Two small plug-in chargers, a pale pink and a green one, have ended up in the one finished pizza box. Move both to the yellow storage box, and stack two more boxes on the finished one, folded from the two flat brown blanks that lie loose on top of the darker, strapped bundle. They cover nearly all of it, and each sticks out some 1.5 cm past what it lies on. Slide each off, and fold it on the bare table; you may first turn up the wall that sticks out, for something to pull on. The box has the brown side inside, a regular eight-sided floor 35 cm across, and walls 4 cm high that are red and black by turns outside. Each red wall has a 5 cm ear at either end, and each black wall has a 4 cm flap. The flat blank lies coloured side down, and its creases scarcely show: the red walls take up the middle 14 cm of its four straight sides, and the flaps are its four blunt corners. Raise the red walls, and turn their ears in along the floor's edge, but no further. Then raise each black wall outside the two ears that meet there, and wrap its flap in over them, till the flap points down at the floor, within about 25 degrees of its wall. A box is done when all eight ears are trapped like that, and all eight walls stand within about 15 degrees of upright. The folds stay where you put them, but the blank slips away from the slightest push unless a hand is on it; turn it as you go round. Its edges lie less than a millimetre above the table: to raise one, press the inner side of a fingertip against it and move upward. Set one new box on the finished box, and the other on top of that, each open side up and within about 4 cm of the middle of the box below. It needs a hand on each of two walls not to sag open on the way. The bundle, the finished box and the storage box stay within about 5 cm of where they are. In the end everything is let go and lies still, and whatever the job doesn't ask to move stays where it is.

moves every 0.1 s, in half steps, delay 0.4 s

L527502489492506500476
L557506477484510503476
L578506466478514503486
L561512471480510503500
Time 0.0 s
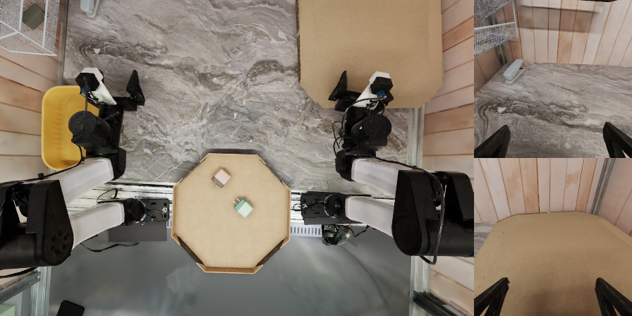C589 R583658307531516594595490470093 L420657311504515599600496497094

L550530467472506505500
L554542465466506506500
L572534460466510508500
L551520471476506505500
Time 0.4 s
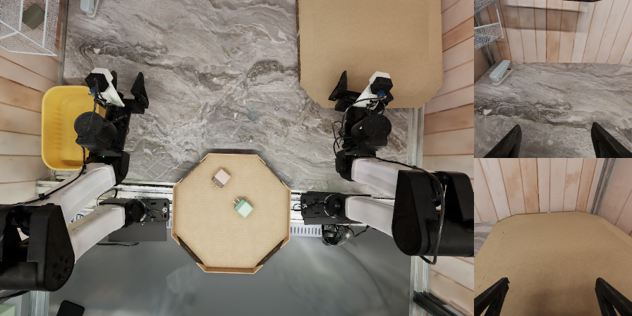C589 R583658307531516594595490470093 L431653307513517598599496488070

L547516476476504507500
L551516473474504507500
L570510466472508507500
L551502475480504507500
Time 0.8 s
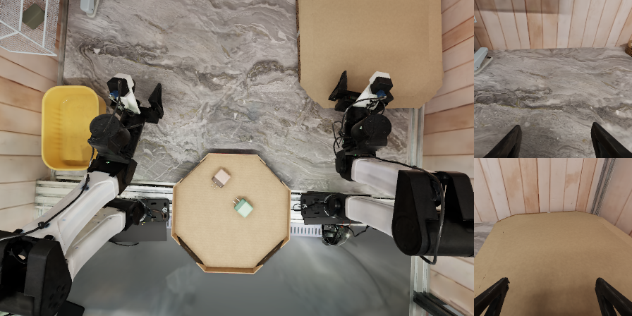C589 R583658307531516594595490470093 L442657302520531593598497480070

L543506470478502509500
L544512462476502509500
L560508453474506509500
L542502466482504507500
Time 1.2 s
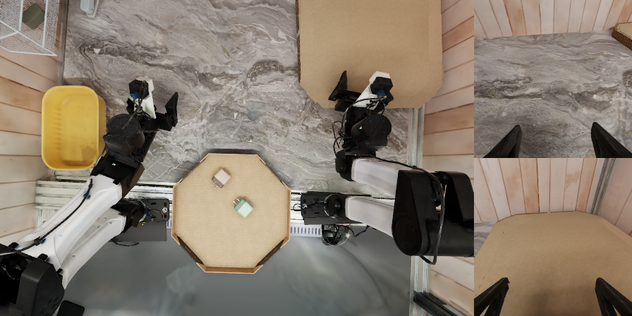C589 R583658307531516594595490470093 L453658297525541588596497474070

L536502462482502509500
L536506452481504511500
L553500439479508511500
L536496456482504509500
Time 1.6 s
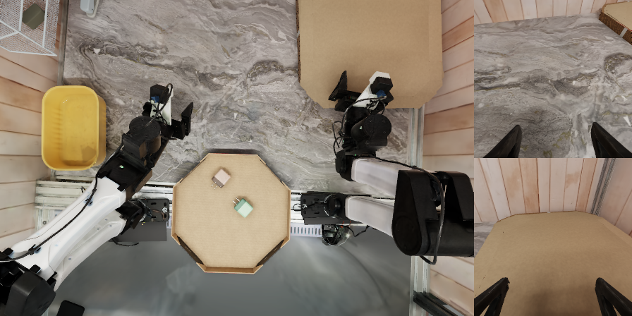C589 R583658307531516594595490470093 L462660290529552581595498467070

L526498453483502511500
L521504443481502513500
L534506426479508515500
L523502445483504513500
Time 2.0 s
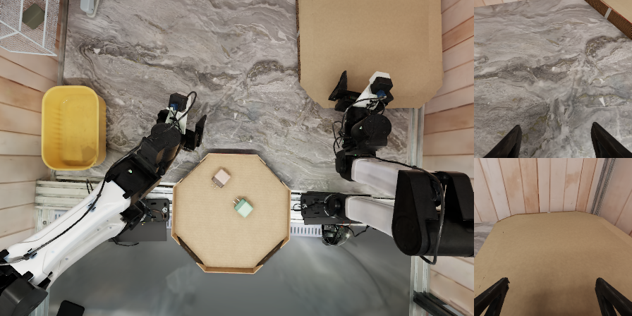C589 R583658307531516594595490470093 L471661282532560573592498461070

L513502443483502513500
L509506435483502517500
L516510419479508519500
L507506440485504515500
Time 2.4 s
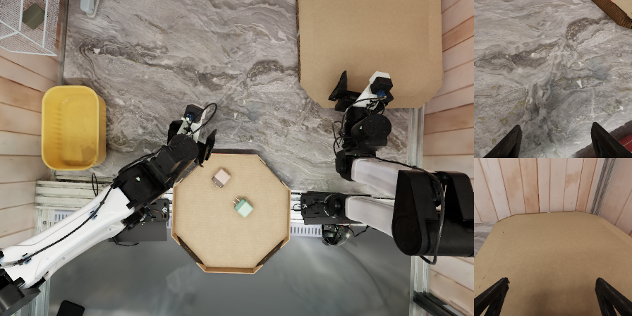C589 R583658307531516594595490470093 L477661273534568564589498455070

L501506442485502517500
L501508434483504519500
L512506419481508519500
L505504440485504517500
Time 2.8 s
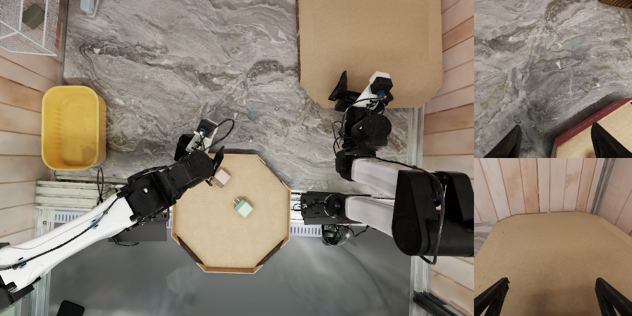C589 R583658307531516594595490470093 L482661262535576556586498449070

L501506440485504519500
L501506436485504519500
L506504430485508519500
L503504436485506517500
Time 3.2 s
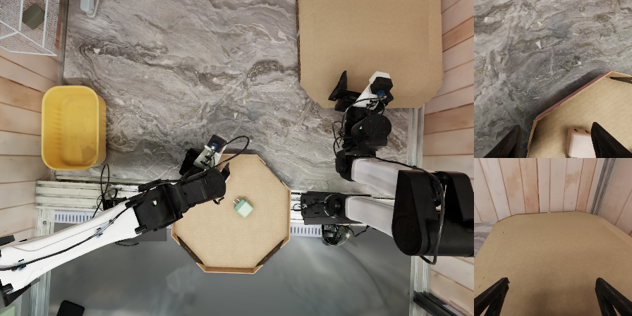C589 R583658307531516594595490470093 L485662251533582547582499443070

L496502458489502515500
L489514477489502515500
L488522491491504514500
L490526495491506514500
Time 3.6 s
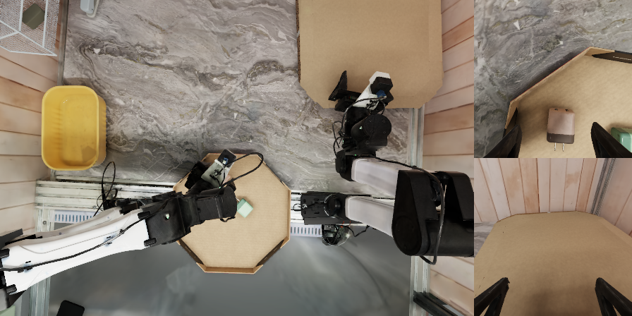C589 R583658307531516594595490470093 L488663241530587540579500439070

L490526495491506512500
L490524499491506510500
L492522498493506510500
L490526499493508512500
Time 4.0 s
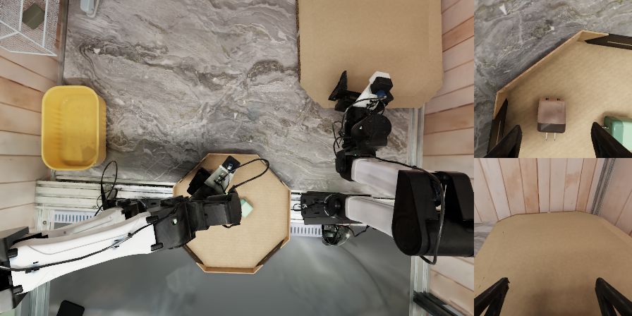C589 R583658307531516594595490470093 L488665238527590535578501438070

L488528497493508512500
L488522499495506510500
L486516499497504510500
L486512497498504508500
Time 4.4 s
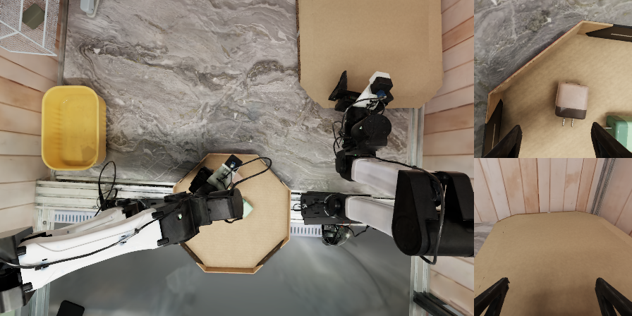C589 R583658307531516594595490470093 L488668238525592531577500436070

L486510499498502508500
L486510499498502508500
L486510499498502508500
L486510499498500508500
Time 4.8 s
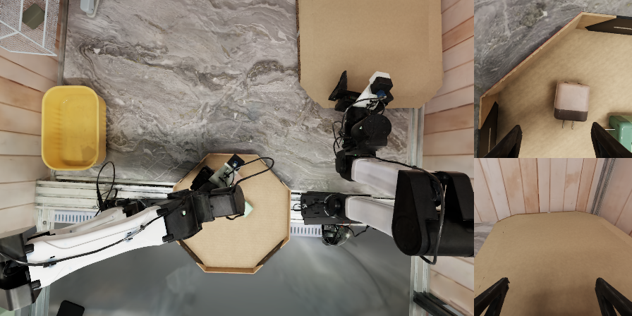C589 R583658307531516594595490470093 L488669238525593529575500434070

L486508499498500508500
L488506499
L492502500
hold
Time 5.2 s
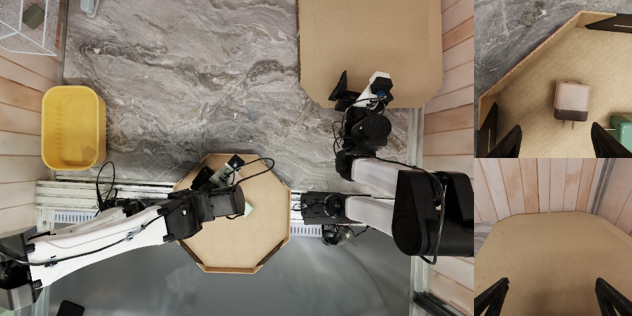C589 R583658307531516594595490470093 L488670238524593528575501434070

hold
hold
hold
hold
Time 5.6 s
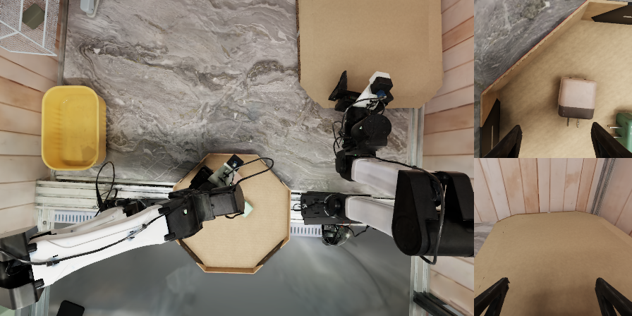C589 R583658307531516594595490470093 L487671238521594528575503434070

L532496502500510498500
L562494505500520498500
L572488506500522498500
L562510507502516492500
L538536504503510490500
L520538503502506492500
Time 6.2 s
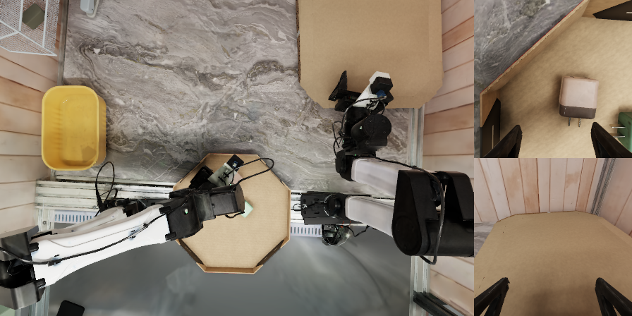C589 R583658307531516594595490470093 L488672238519595526573504431070

L514532501502504494500
L520512503502502492500
L520504503502500492495
L514504503502500494495
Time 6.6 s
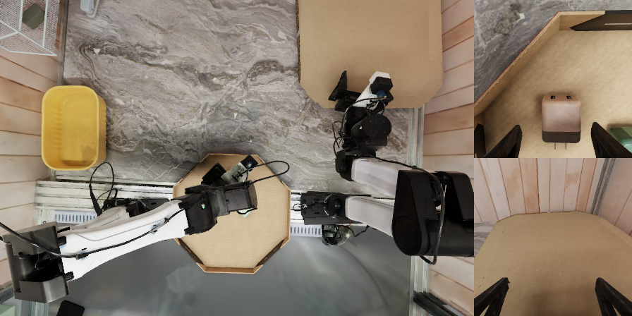C589 R583658307531516594595490470093 L493677238521595525568504427070

L510502501502500496460
L508502502502500496460
L508500502502500496466
L506500502500500496475
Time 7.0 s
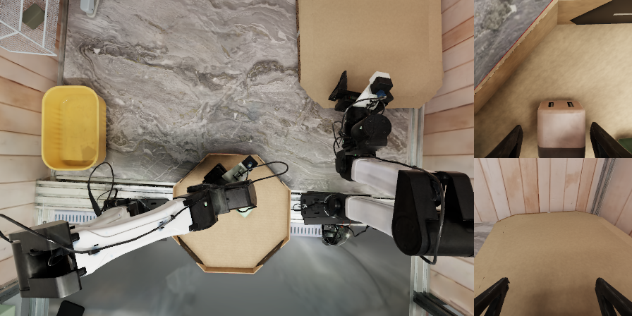C589 R583658307531516594595490470093 L494679239523594525567503426066

L506500502500500498475
L506500502500500498475
L506454502
L506408502
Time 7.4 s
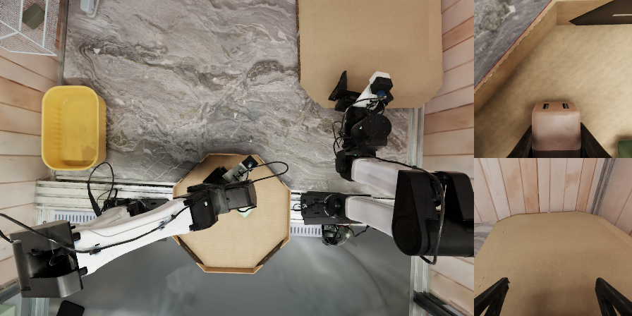C589 R583658307531516594595490470093 L494679239523594525567503426042

L508410502
L506426502
L490464499
L482486495
L490486497
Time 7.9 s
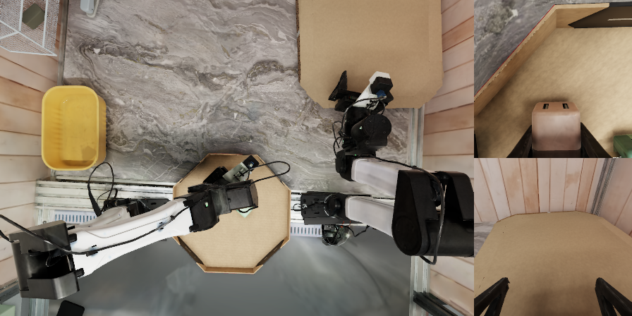C589 R583658307531516594595490470093 L497672239524594525567502426042

L498484500
L504482502
L508484502502500494490
L506490502
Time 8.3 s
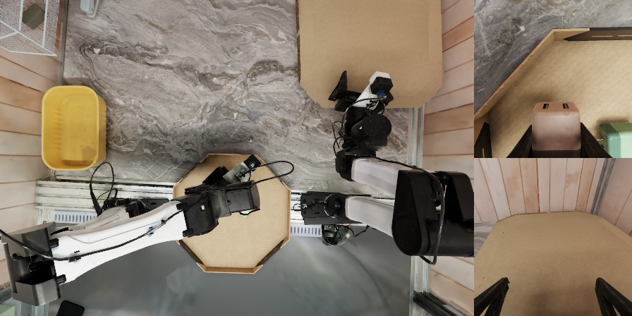C589 R583658307531516594595490470093 L495670239522594525567503426042

L504498500
hold
hold
L502472500502494500490
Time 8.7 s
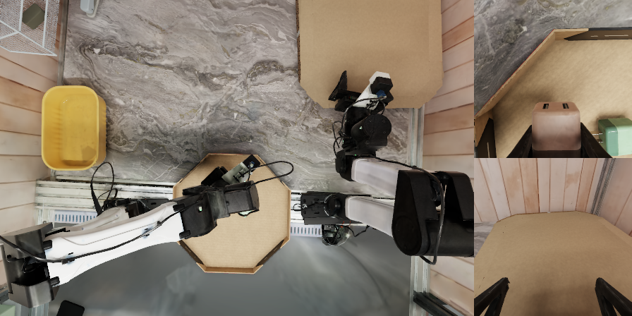C589 R583658307531516594595490470093 L495667239524594525567503426042

L502444502502488500490
L500422502502482500490
L492414502502478504490
L455448514502478508490
L423482526503480512490
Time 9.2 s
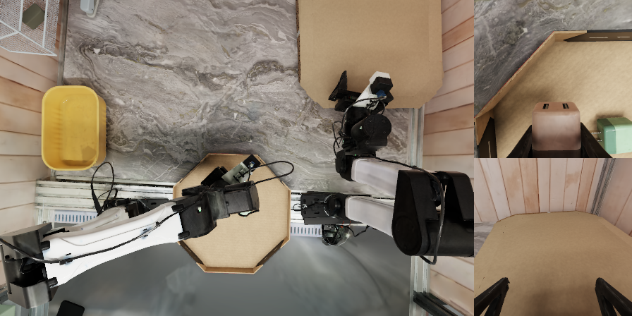C589 R583658307531516594595490470093 L496664239524594525568502427042

L398510539503482514490
L416518532503486514490
L424520532503488512490
L426520534503490510490
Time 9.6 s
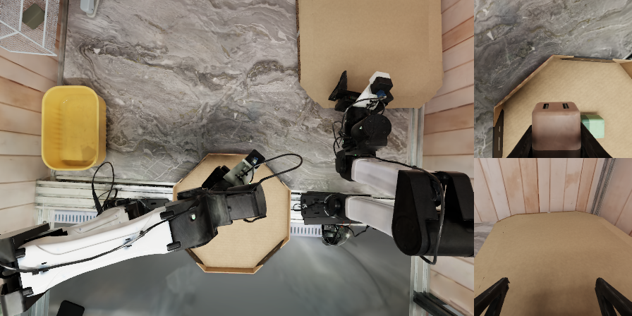C589 R583658307531516594595490470093 L496652240526592527574499433042

L412522541503490510490
L431516530502494508490
L435516525500496508490
L431520528498496508490
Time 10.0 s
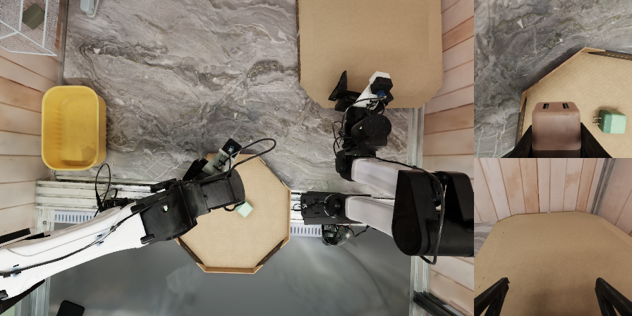C589 R583658307531516594595490470093 L484652246521593530580501440042

L416524534499492510490
L437520521498496508490
L441518517496500508490
L435522519496500506490
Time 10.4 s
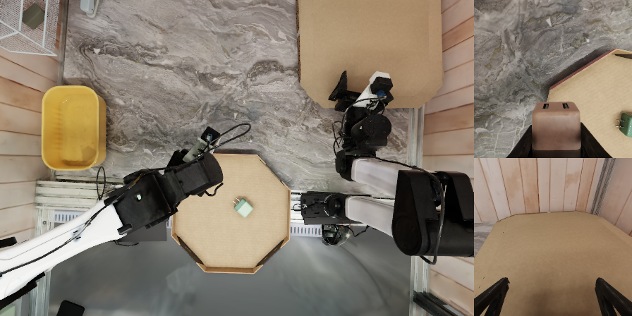C589 R583658307531516594595490470093 L474652253518593533584503446042

L417524526494494508490
L439520513496498506490
L444518511496502506490
L436522511494502504490
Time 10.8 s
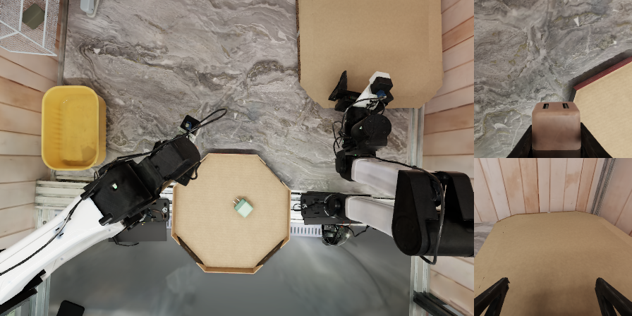C589 R583658307531516594595490470093 L464653259515592535587504451042

L419524518494496504490
L442522509494500504490
L448522503494504504490
L442522503494504504490
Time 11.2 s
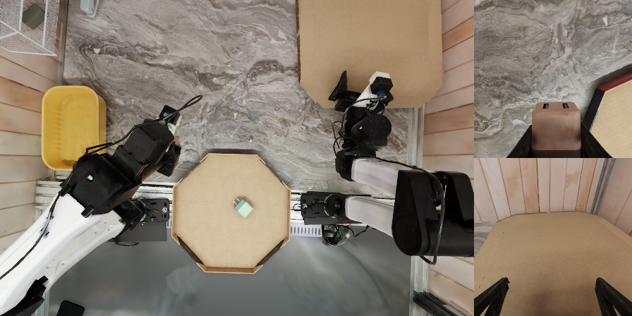C589 R583658307531516594595490470093 L453653264512592536590505456042

L422522508494496502490
L444520503494500502490
L450520499494504502490
L444522497494504500490
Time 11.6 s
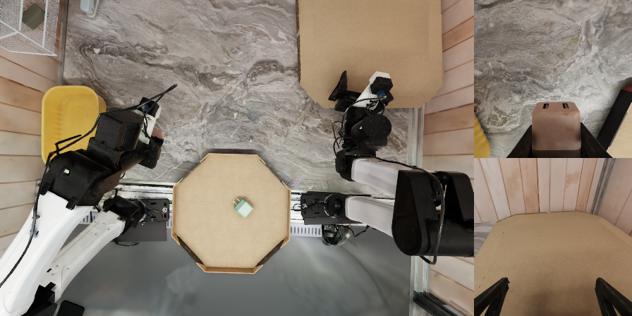C589 R583658307531516594595490470093 L442654267509592537592507462042

L424524498494498500490
L448522497494502500490
L456520492494506498490
L450522493494506498490
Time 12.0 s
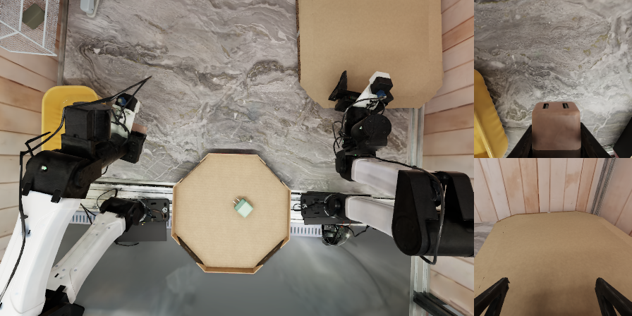C589 R583658307531516594595490470093 L430654270505592538594508467042

L428522494494498498490
L452522492494502498490
L456520494496504496490
L450516495500504496490
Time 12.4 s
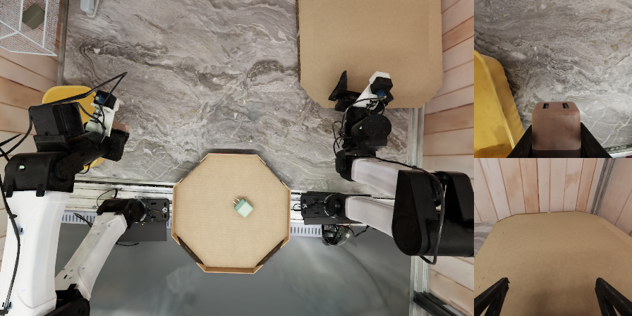C589 R583658307531516594595490470093 L418654270501593538596510473042

L430516496500498496490
L452512500
L454508504502504496490
L444502507504504498490
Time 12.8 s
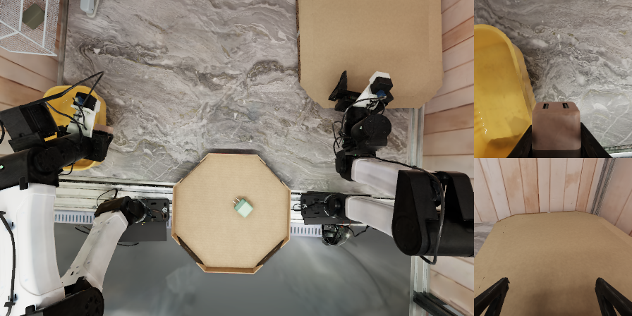C589 R583658307531516594595490470093 L407656269499593536597510478042

L424502506506498498490
L446504507
L450506507504502498490
L442504507504502498490
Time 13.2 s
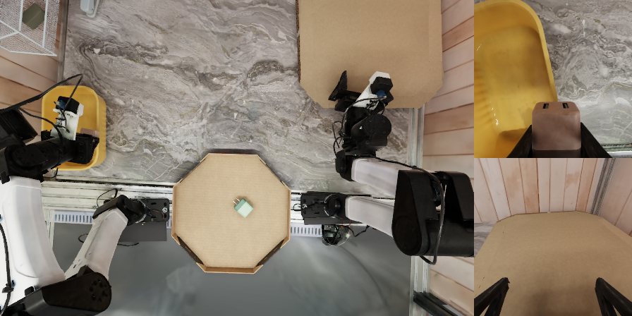C589 R583658307531516594595490470093 L396657267497594534598510482042

L424504506506496496490
L444506507506498498490
L476536509506498498490
L503564512506496498490
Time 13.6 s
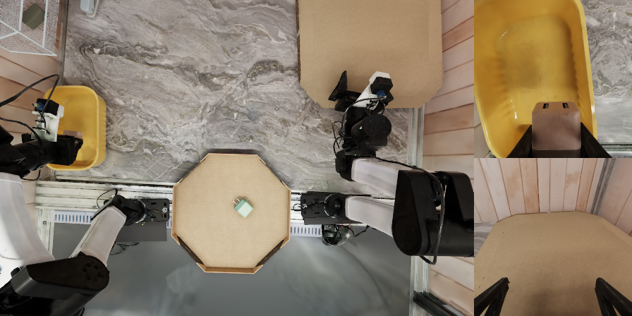C589 R583658307531516594595490470093 L385658266495594534599510486042

L510570509504496496490
L510582507502490494490
L505584514504488498490
L503578512504488498490
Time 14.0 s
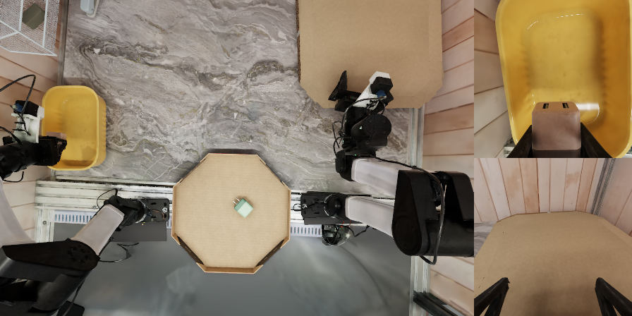C589 R583658307531516594595490470093 L377660265491593535599513492042

L503566510502492498490
L499550510502494502490
L501540510
L506536504
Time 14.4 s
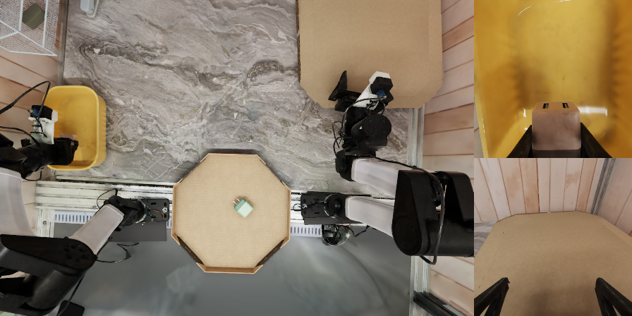C589 R583658307531516594595490470093 L378672265492594534599510496042

L508526502500498496517
L510522499500500496517
L512522497498500494514
L516522495498500494500
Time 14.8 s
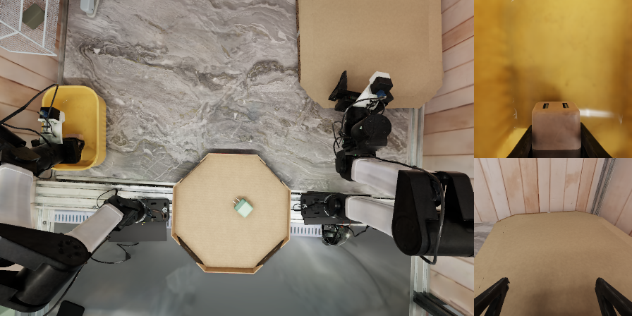C589 R583658307531516594595490470093 L377677266489593535599512498042

L516522493496500492500
L516520493498500494500
L514472499
L514426501
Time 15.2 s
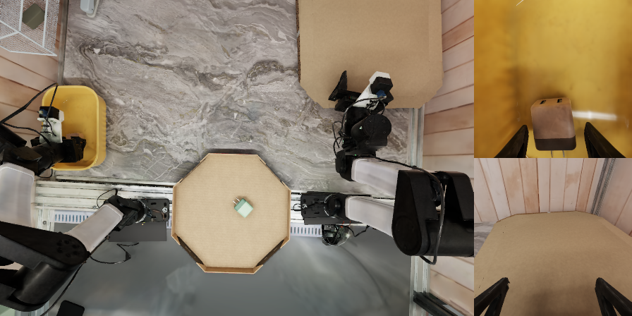C589 R583658307531516594595490470093 L376677267488592536599514499057

L512384503
L508360504
L512402495
L519454485494500492500
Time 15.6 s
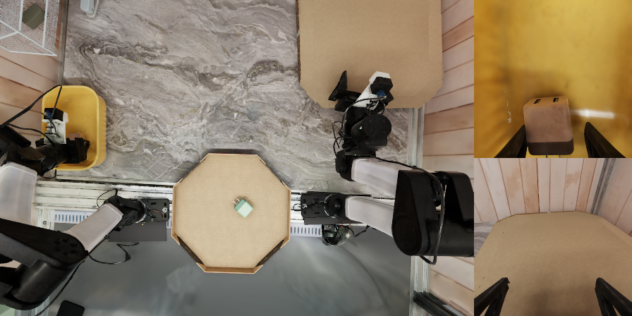C589 R583658307531516594595490470093 L379677266491594534599510499057

L521494481492500490500
L513498487494500492500
L506492496
L502492500
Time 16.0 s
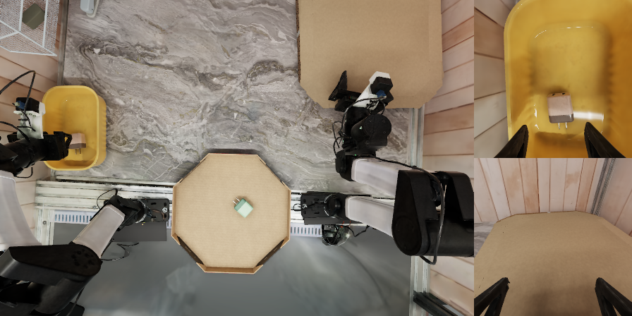C589 R583658307531516594595490470093 L377660268487592538599514499057

L498490502
L496490504
L498494504
hold
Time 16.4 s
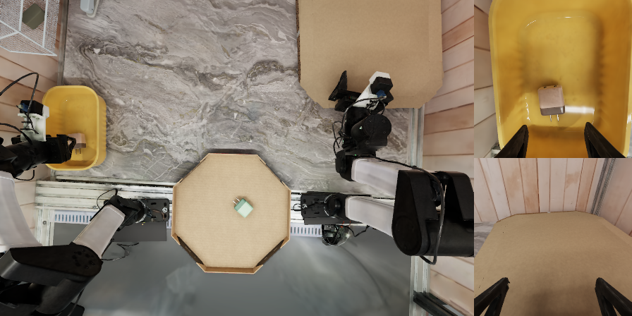C589 R583658307531516594595490470093 L380661266491594534599510499057

hold
hold
L530500502500514500512
L560502503500526500512
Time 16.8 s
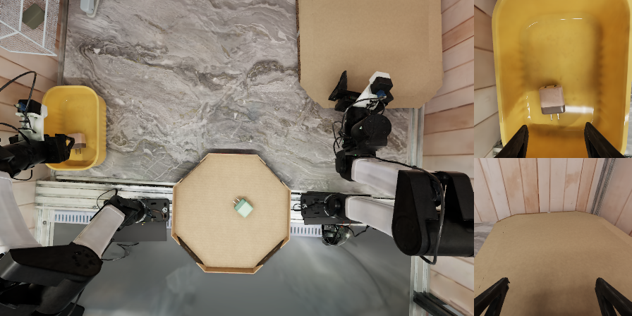C589 R583658307531516594595490470093 L379660266491593535599511499057

L572502502500532500508
L584506494500536498500
L590512489498538496500
L584514490498536496500
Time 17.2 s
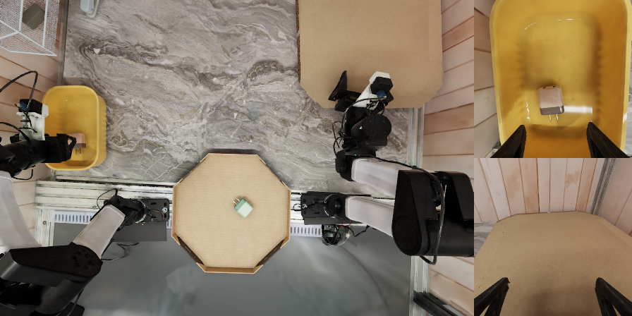C589 R583658307531516594595490470093 L382659268492593535599511494068

L588514490498536496500
L588512492498538496500
L582514490498534496500
L581514488498536496500
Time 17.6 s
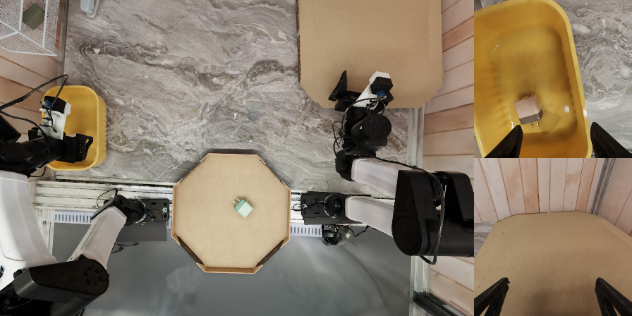C589 R583658307531516594595490470093 L394659268499593536596511475069

L585514488498536498500
L579514488498534498500
L579514484496534498500
L577514482496532498500
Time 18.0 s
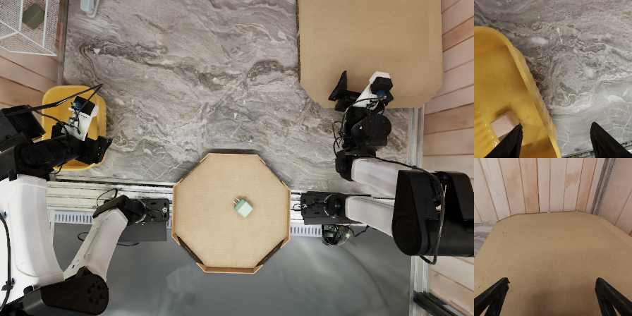C589 R583658307531516594595490470093 L407659269507593536590510457069

L571516480496528498500
L571516476496528498500
L573516474496530500500
L565514477496528500500
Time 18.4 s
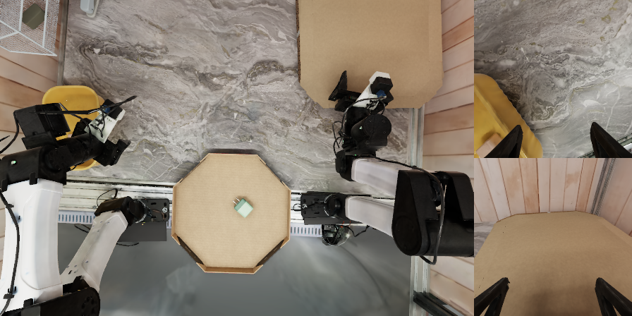C589 R583658307531516594595490470093 L421660269516593534578509438069

L565514473498528502500
L565514471498528502500
L561514471498528502500
L558514469500528502500
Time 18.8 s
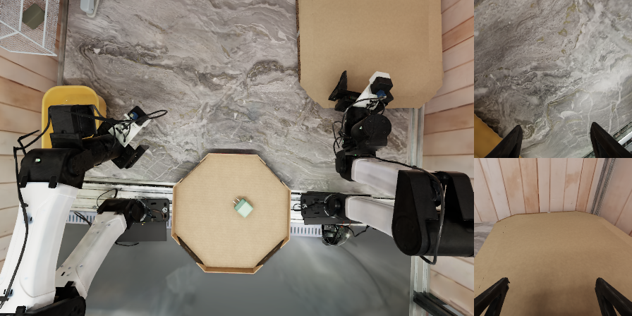C589 R583658307531516594595490470093 L434660267523593528564507423069

L560516469500528502500
L555516469500526504500
L556518467500528504500
L556516463500528504500
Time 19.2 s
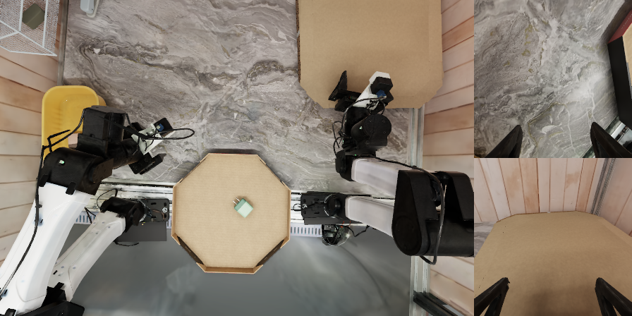C589 R583658307531516594595490470093 L445660263529593523549506413069

L552516467500526504500
L552514463500528502500
L554510463502528502500
L552506467504528502500
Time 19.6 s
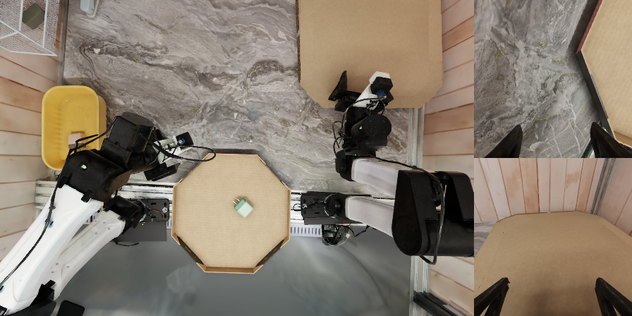C589 R583658307531516594595490470093 L457661256533593516531505405069

L556504465504528500500
L560502465506530500500
L557500469506528498500
L558500465506528498500
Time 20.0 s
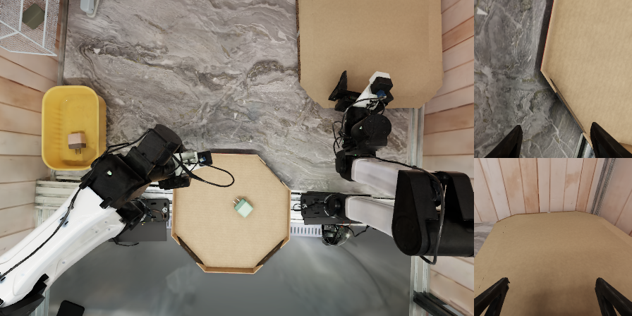C589 R583658307531516594595490470093 L466663248534594506512503401069

L560498463506530498500
L556498463506528496500
L558498463504530496500
L562500461504532496500
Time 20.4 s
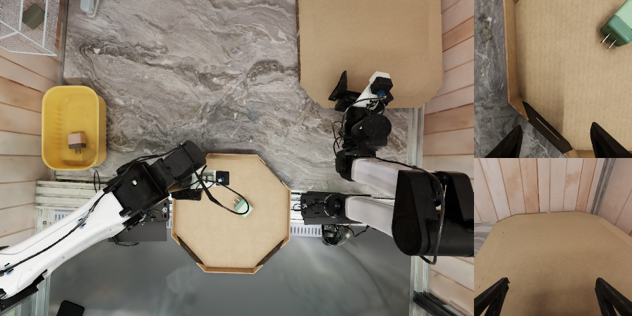C589 R583658307531516594595490470093 L475664241534594500494502400069

L560500461504530496500
L564500457502534496500
L564500453502536496500
L560498455502536496500
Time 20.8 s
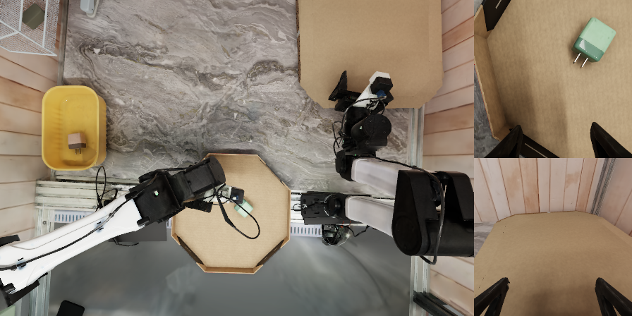C589 R583658307531516594595490470093 L484664234533594494477502403069

L556500455500534496500
L548500460500532496500
L544500464500528496500
L536502468500526496500
